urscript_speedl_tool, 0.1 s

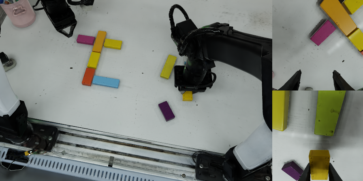R 155 679 326, 1 100 -4, 100 -1 -4, 28. L -232 629 528, -1 100 0, 54 0 -84, 54. Camera 720, 0 90 43, 100 0 0

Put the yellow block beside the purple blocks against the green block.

speedl(in_tool([0.007, -0.001, 0.024, -0.04, 0.02, 0.14]), a=5) # right
rq_move(207) # right
speedl(in_tool([0.000, 0.000, 0.000, 0.00, 0.00, 0.00]), a=5) # left
rq_move(104) # left
